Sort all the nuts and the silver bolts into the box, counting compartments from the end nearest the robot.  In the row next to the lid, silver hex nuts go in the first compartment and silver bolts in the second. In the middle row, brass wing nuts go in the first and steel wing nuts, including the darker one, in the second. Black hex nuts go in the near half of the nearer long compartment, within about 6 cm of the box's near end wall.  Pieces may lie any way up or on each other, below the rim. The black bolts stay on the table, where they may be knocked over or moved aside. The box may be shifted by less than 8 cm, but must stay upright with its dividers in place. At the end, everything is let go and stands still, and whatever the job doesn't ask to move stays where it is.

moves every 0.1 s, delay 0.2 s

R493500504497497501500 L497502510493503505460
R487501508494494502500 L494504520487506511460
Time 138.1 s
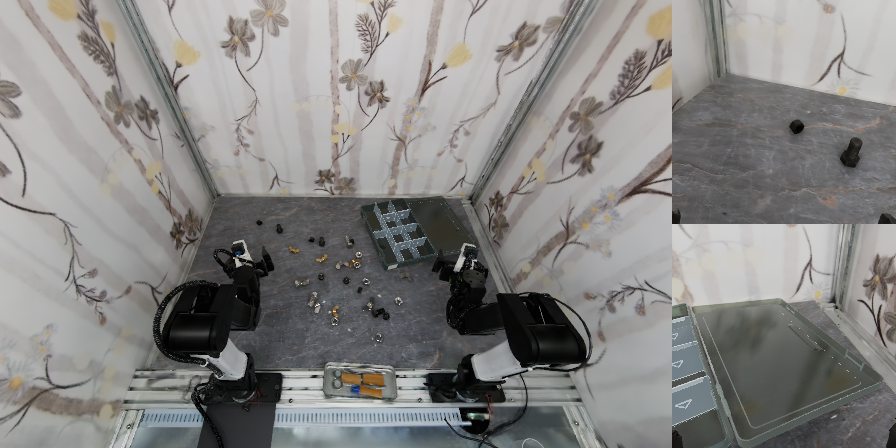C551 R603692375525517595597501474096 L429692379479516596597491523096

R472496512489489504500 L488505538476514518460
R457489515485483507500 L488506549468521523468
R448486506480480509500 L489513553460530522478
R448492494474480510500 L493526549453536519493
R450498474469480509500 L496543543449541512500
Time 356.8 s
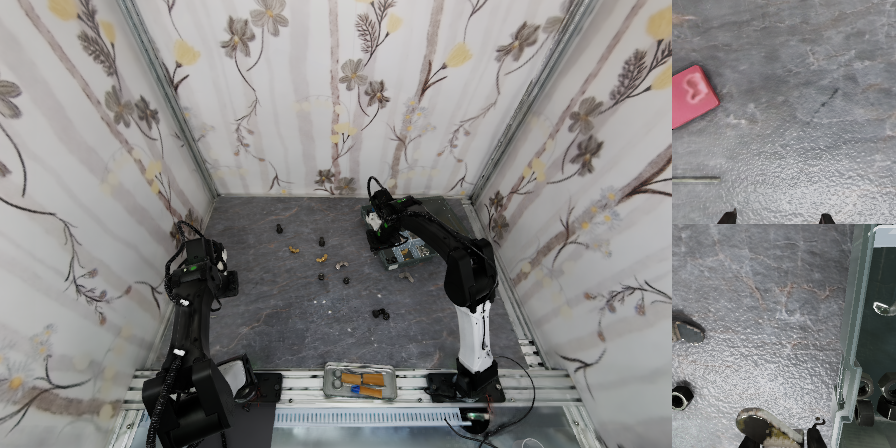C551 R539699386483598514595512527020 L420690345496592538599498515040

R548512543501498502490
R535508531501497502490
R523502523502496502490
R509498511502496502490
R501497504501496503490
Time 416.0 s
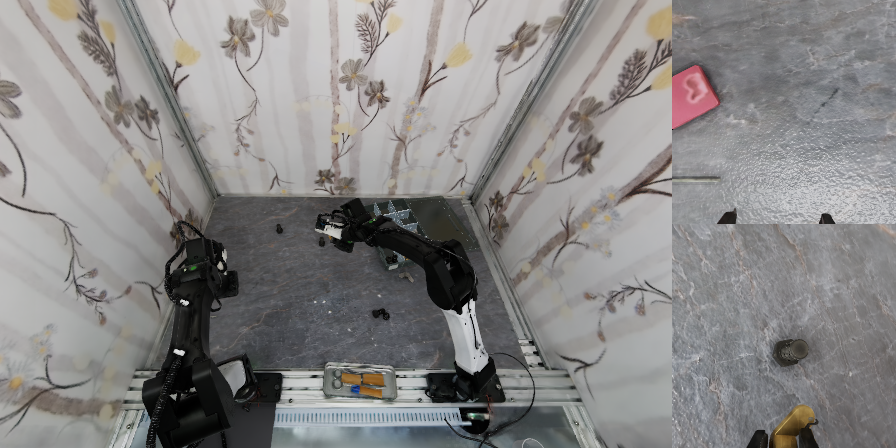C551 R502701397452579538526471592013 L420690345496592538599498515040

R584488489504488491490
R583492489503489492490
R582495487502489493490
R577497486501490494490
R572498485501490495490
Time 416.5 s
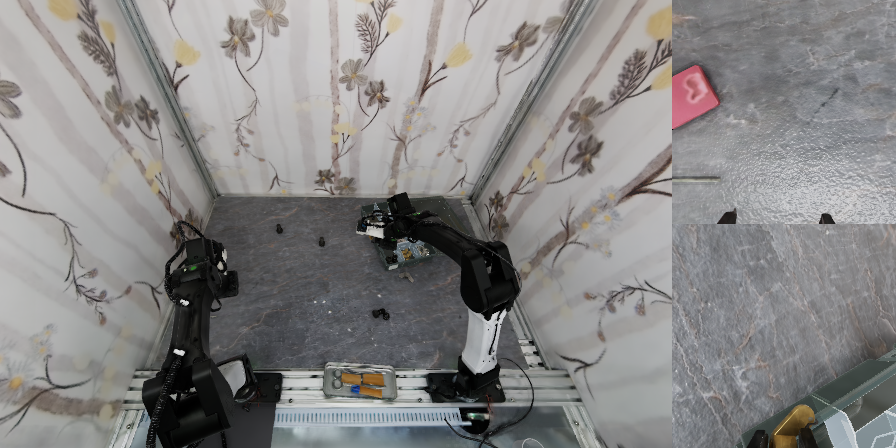C551 R539700396461584536516467593013 L420690345496592538599498515040

R553496486501491497490
R536495485501491499490
R515492487502492501490
R501491487502492502490
R496489488502494503490
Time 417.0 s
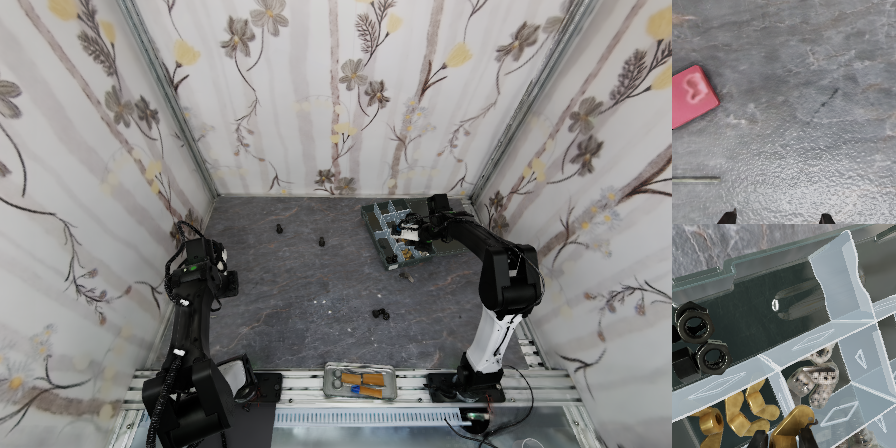C551 R567703395466588534511468594013 L420690345496592538599498515040

R495488489502495503490
R495488490501496503490
R495488490501496503490
R496490493501497502490
R498495495
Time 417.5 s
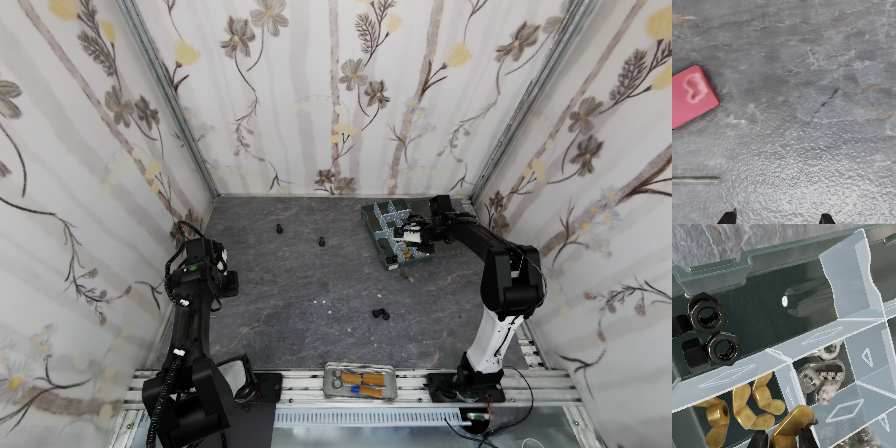C551 R567702393465588533507467594013 L420690345496592538599498515040

R499500497
R500503498
R500502499
hold
hold
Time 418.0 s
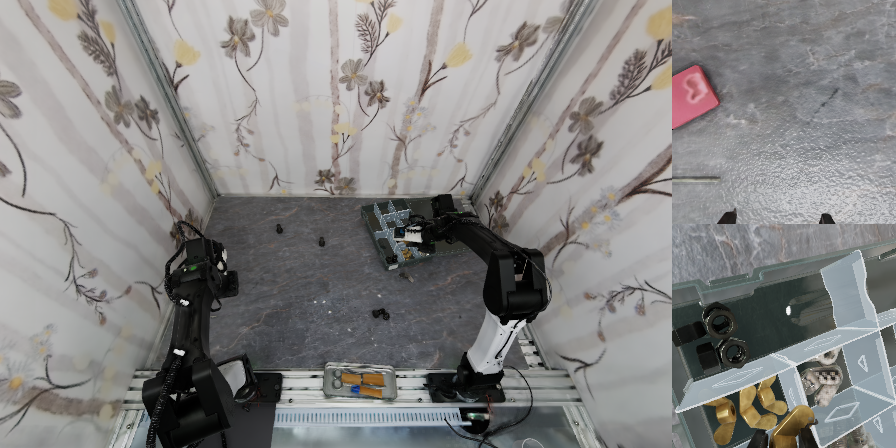C551 R566700391462587533506467594013 L420690345496592538599498515040

hold
R501512502498500500490
R502523504495500499490
R501534503492500499490
R500544503489500499490
R500539504491500499490
R499530506494500499490
R499516507
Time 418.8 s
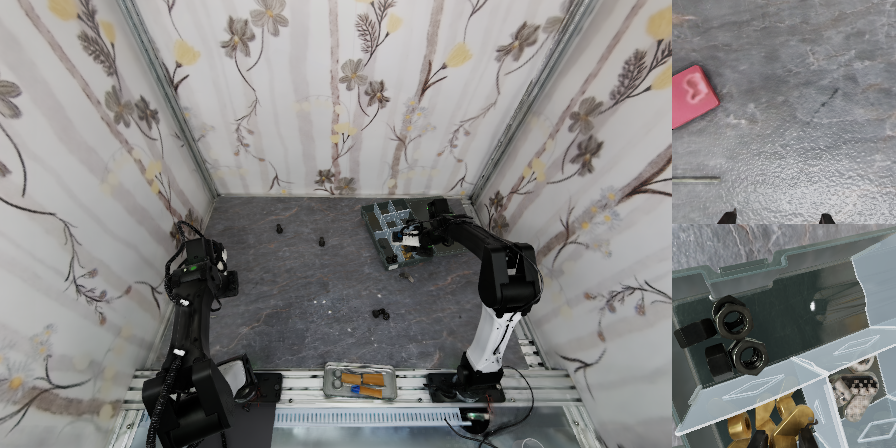C551 R566709390463589525505475597013 L420690345496592538599498515040

R499507509
R500504509500500500514
R500504508500500500508
R500506506500500500506
R499508504
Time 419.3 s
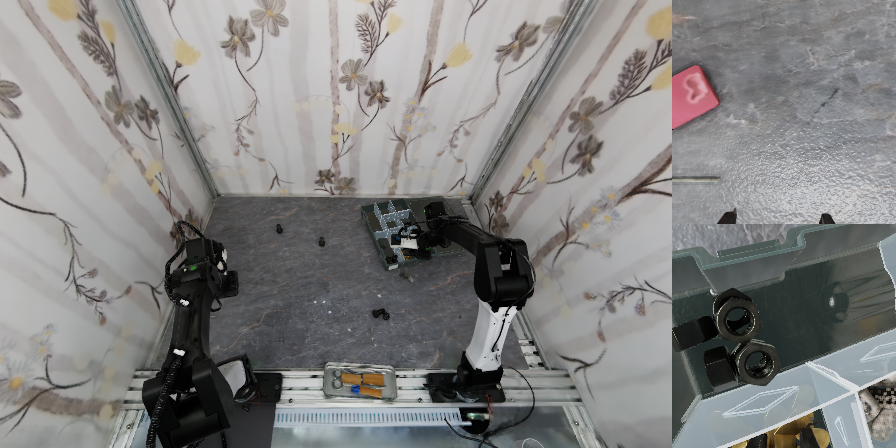C551 R566713391463590522505478597019 L420690345496592538599498515040

R500507504
R500503504
R500500503
R500498502
hold
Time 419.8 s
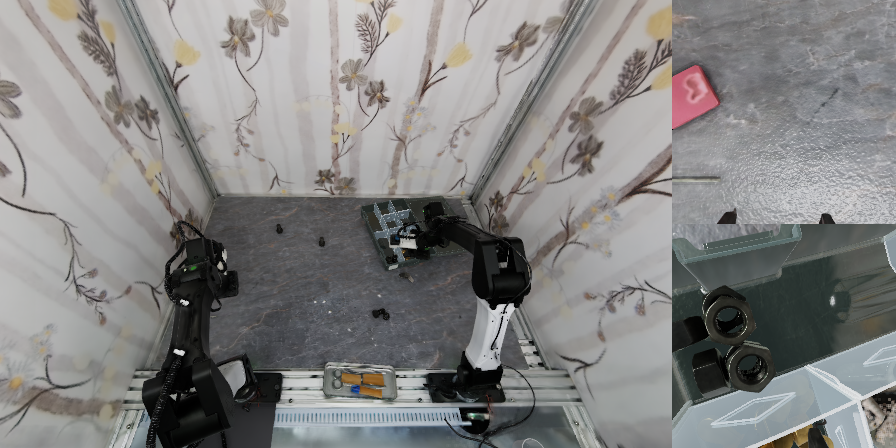C551 R566715391463590521505479598021 L420690345496592538599498515040

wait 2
R500483500504500500500
R500468500508500501500
R500451497512502501510
R500437493516503500510
R502450470517510496506
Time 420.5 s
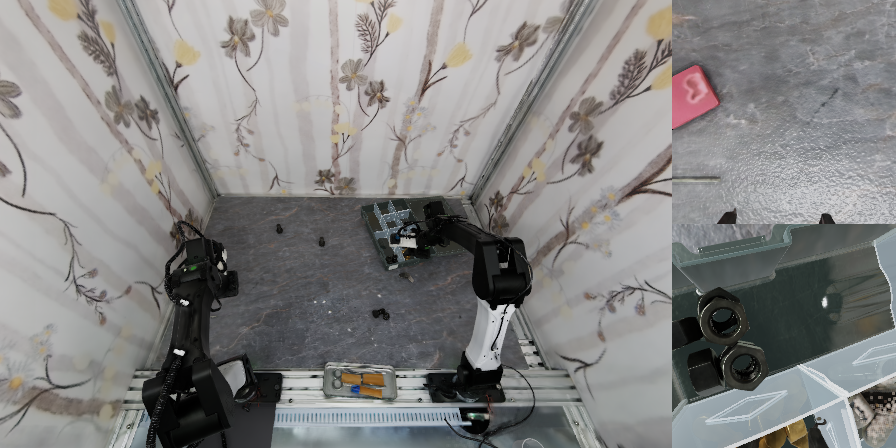C551 R566713392463590524505476597023 L420690345496592538599498515040

R506471452515519493500
R507501436512526491500
R508514439514530491500
R512518462513527493500
R513516483510523494500
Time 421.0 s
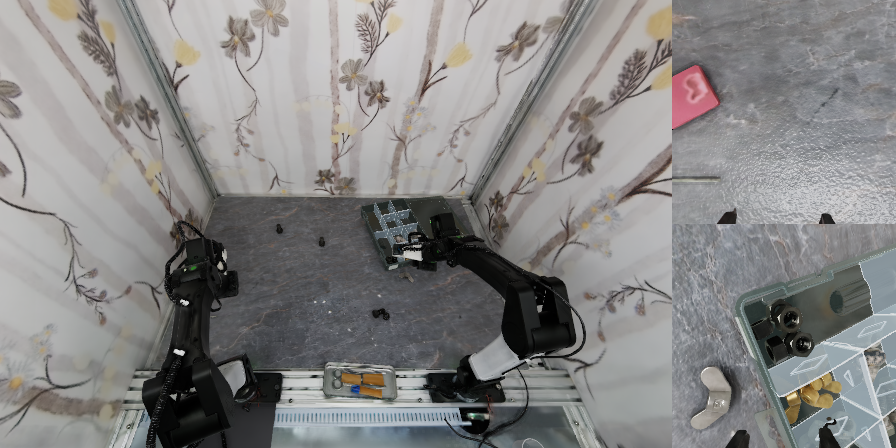C551 R564701373472587541514461591031 L420690345496592538599498515040

R512504506509518497500
R510499510508513498500
R507496508507509499500
R506498505505506499500
R505499503504505499500
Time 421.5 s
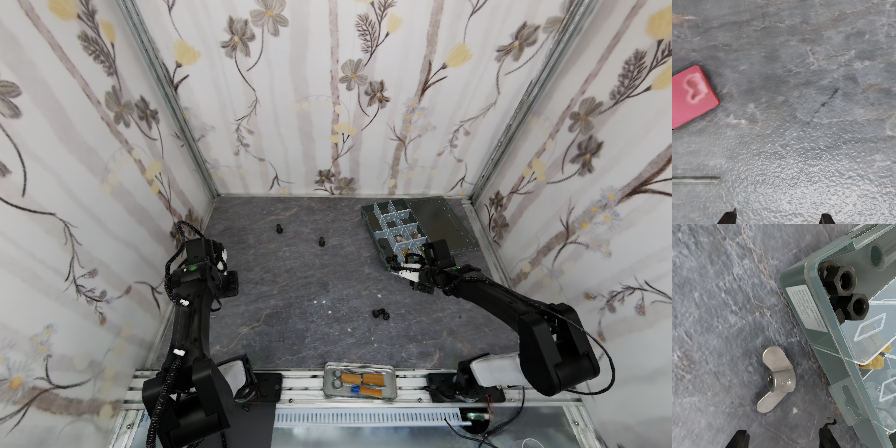C551 R566707364485585550527455585031 L420690345496592538599498515040

R505499502504504499500
R504498501503503499500
R502496502502502499500
R501495502
R500497502
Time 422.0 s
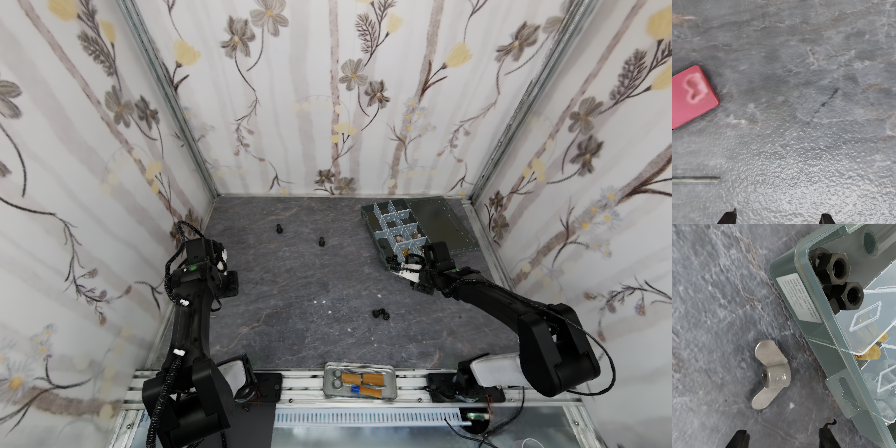C551 R568707365488584553530452583031 L420690345496592538599498515040

R500498501
R499498501
R499498501
hold
hold
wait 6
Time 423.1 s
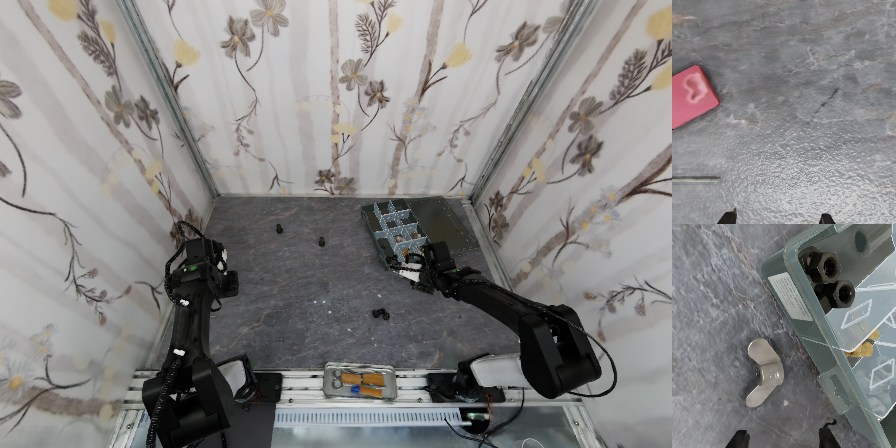C551 R568706365489583554530451582031 L420690345496592538599498515040

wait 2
R498513504496500499500
R497525509491500498500
R496535512488500497500
R496539511487500496500
R497532508490500497500
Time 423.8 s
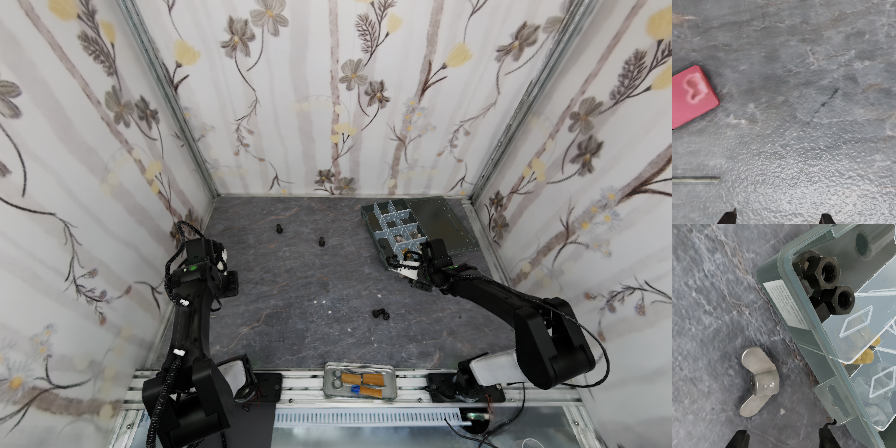C551 R567709368490585551530454583031 L420690345496592538599498515040

R497526507492500498500
R499518502495500499500
R500512499496500499500
R500509497
R500508497
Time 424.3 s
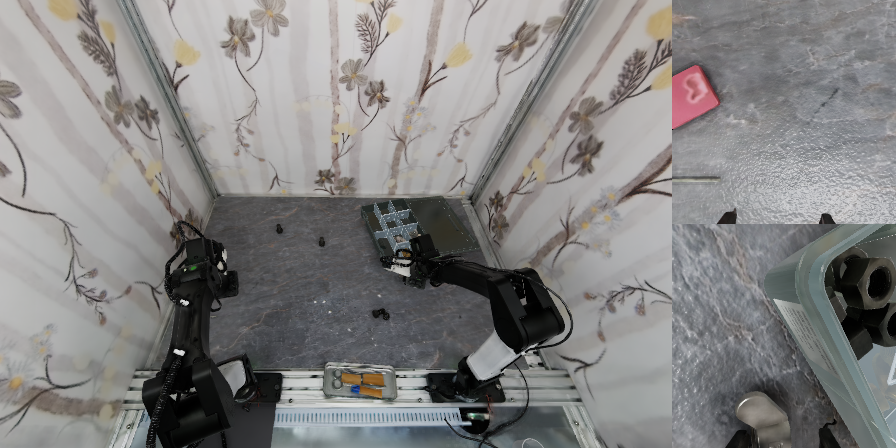C551 R566718371493590542528461588031 L420690345496592538599498515040

R500509497
R501509496
R501508496
R501505497
R501503498
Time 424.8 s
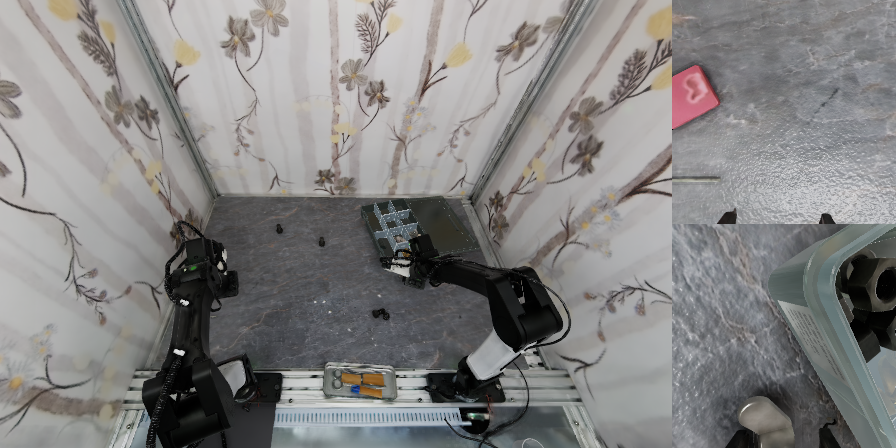C551 R566719371493591541528462588031 L420690345496592538599498515040

R501503498
R500502498
R500502498
hold
hold
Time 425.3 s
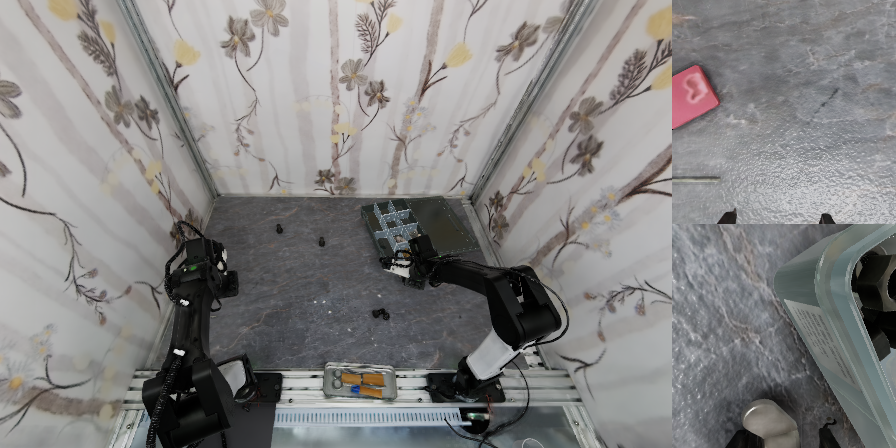C551 R566720371493591540528463588031 L420690345496592538599498515040

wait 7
R500501499500500500469
R501501499500500500469
R501501499500500500481
R501501499500500500481
R501501499500500500481
hold
hold
hold
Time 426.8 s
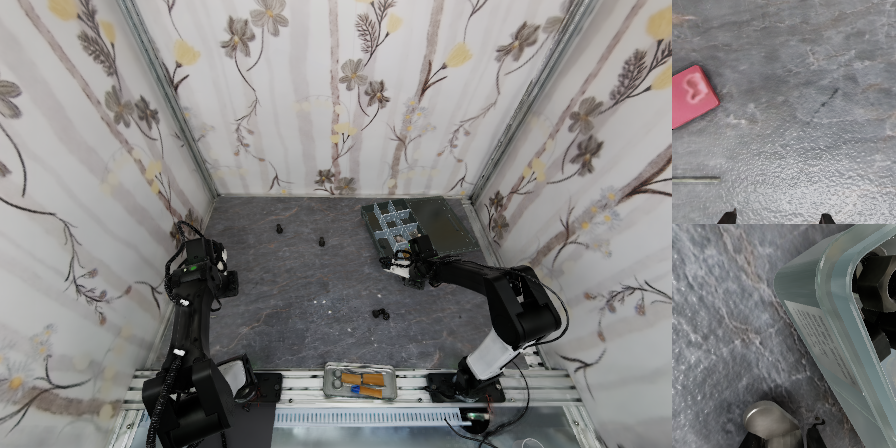C551 R566720371493591541528463588020 L420690345496592538599498515040

R501501498
R501501498
R501501498
R501501498
R501501498
R501501498
R501501498
R500501498
R500501498
R501501498
R501488496503500501490
R502475494507500503490
R502455495513500505490
R499434504521500507490
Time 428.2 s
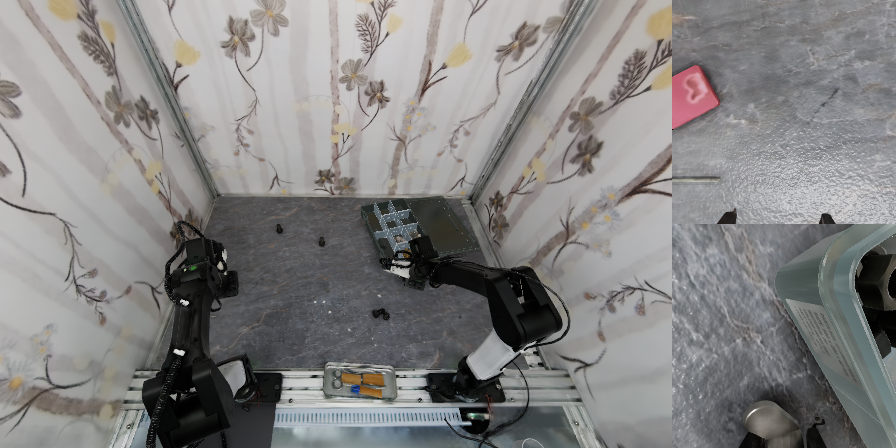C551 R566720369493591541528463588020 L420690345496592538599498515040

R495426517524500507490
R495430522522501506490
R495454540507506501490
R495467558496511497490
R495477581490516493490
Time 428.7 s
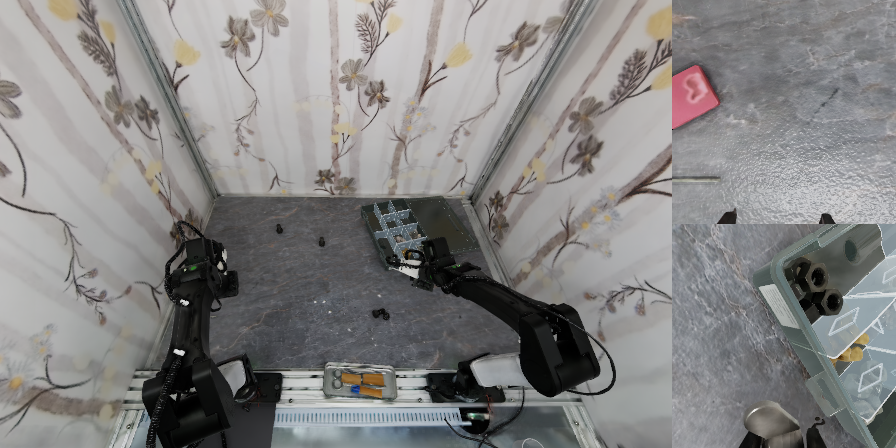C551 R567702367489584553530452583020 L420690345496592538599498515040

R499489585486519490490
R504496577487520489490
R509497568489520488490
R512494548493517490490
R512491535497513492490
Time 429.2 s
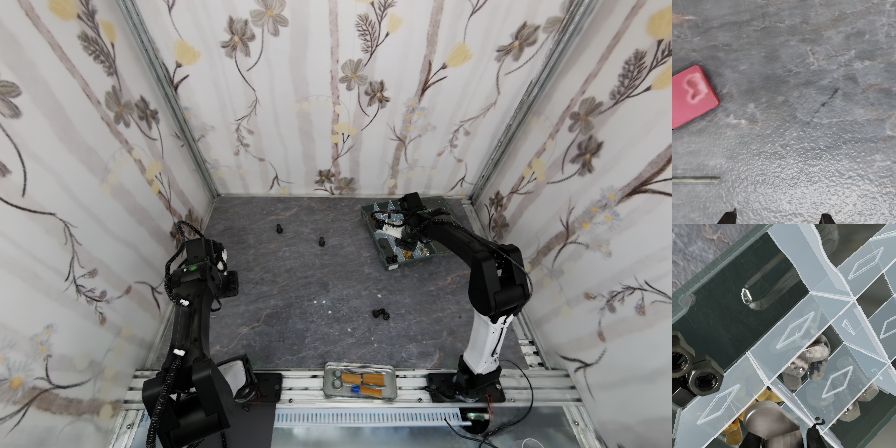C551 R563701398503593538540464585020 L420690345496592538599498515040

R512490516499509494490
R510489509501506496490
R509489507503504497490
R507489510505503498490
R506488513506503498490
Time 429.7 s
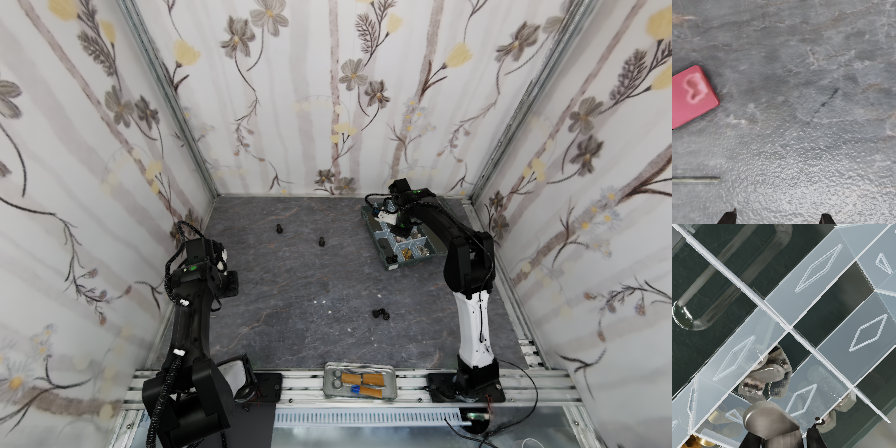C551 R564703406513595527546470583020 L420690345496592538599498515040

R505488514506503498490
R504489513506503499490
R503493509504502499490
R501499504
R500499504
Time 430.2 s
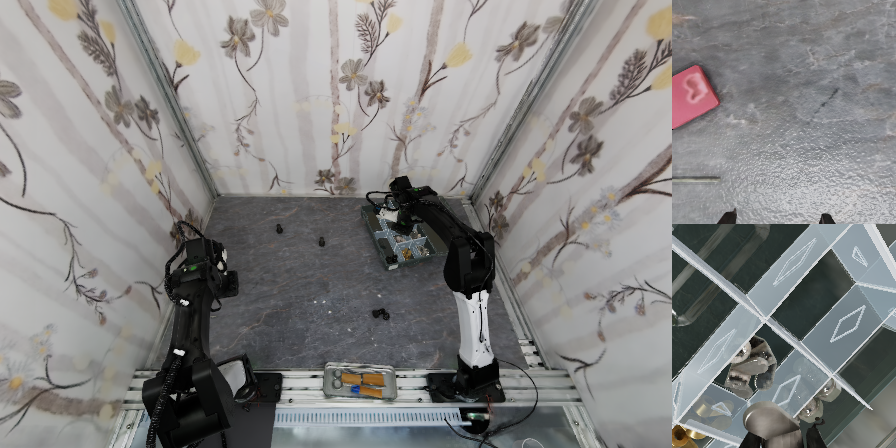C551 R566700408515594530548466581020 L420690345496592538599498515040

R499500503
R498499502
R498499501
hold
hold
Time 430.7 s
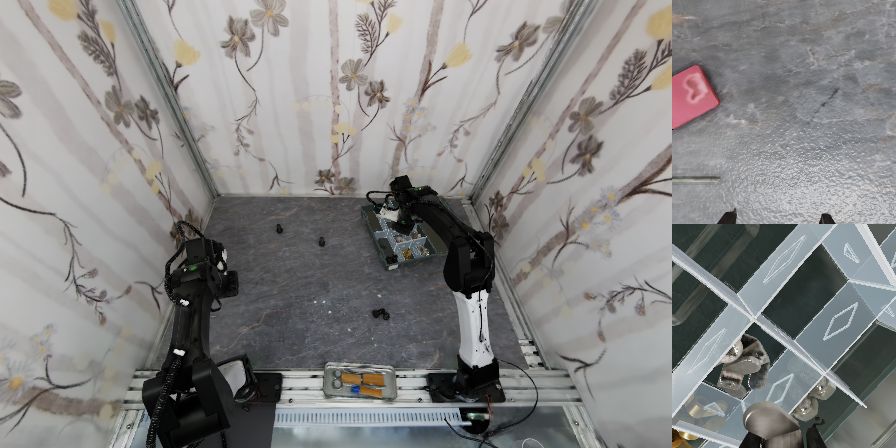C551 R566700409516594531548465580020 L420690345496592538599498515040

R500508501499500500490
R502517501497500500490
R502526501495500499490
R502533499493500498490
R502530499493500499490
R501523499495500499490
R501511500
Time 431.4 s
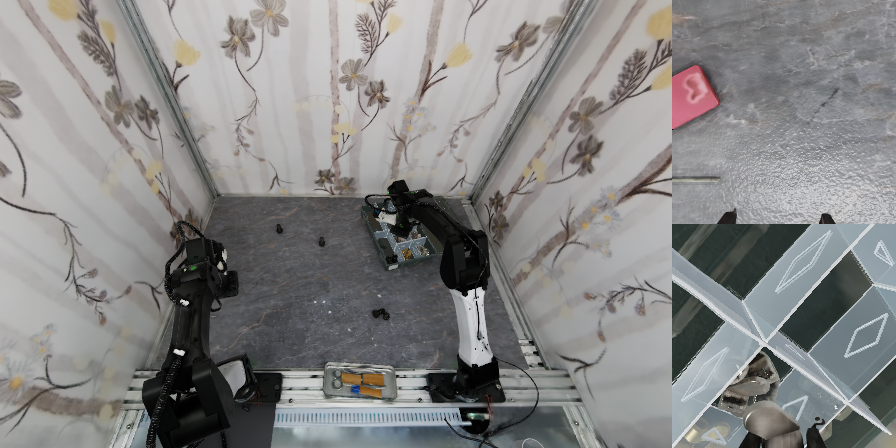C551 R567708409518595527548468582020 L420690345496592538599498515040

R501503500
R500499500499500500514
R501499499499500500508
R501500498499500500506
R502503495
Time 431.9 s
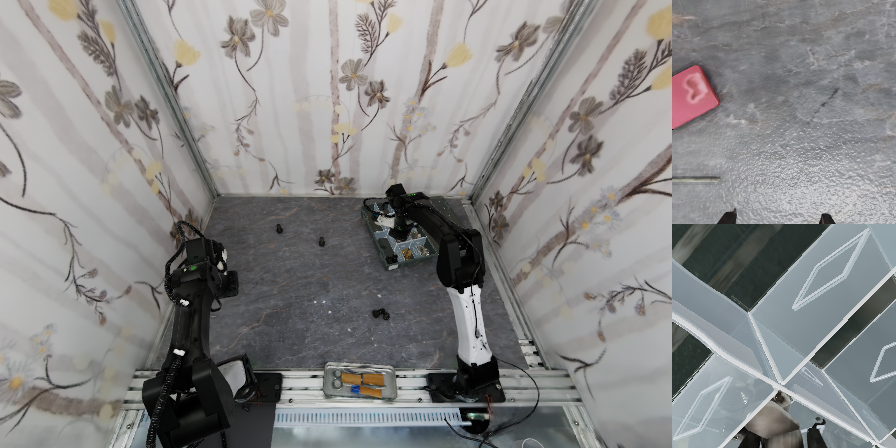C551 R566712410518595525548469582025 L420690345496592538599498515040

R502504495
R502504495
R501503495
R501503495
R501503496
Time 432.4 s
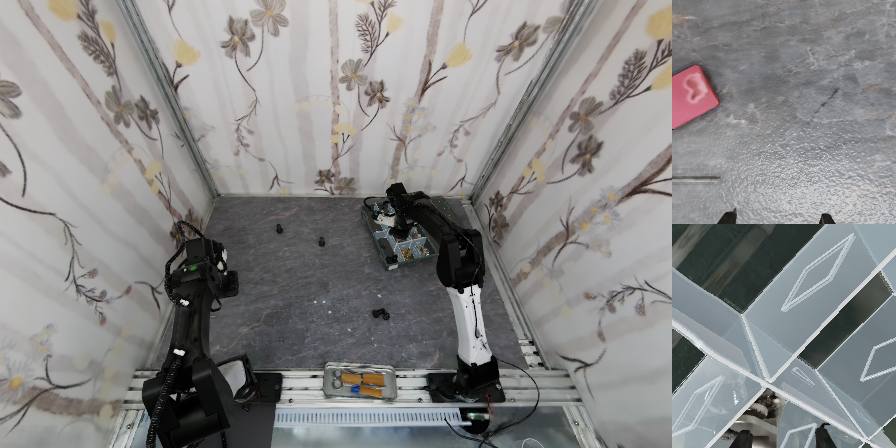C551 R567712410518595525548469582027 L420690345496592538599498515040

R500502497
hold
R499498501
R499497501
R499497501
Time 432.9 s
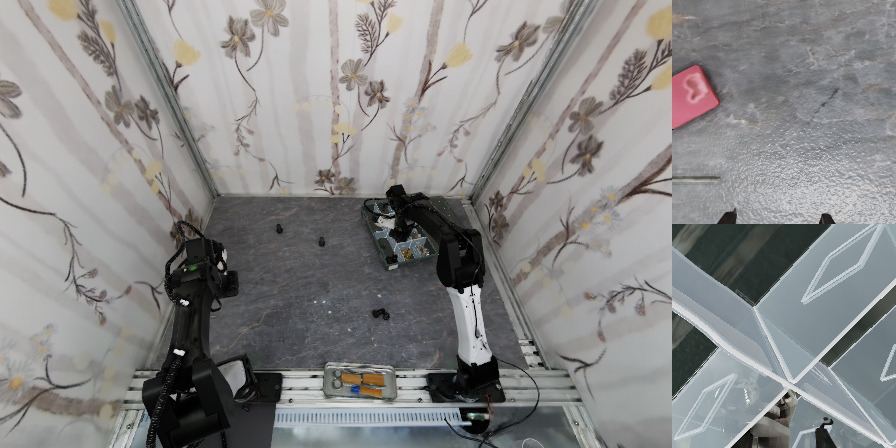C551 R567713408519596523548471583027 L420690345496592538599498515040

R499497501
R499497501
R499497501
R499497501
R499497501
R499497501
R500484501503500501500
R500470501506499502500
R499454499509500503509
R499441497512500504509
R494449482509502506505
R489466467504504507500
R481488446498506509500
R473500433495507511500
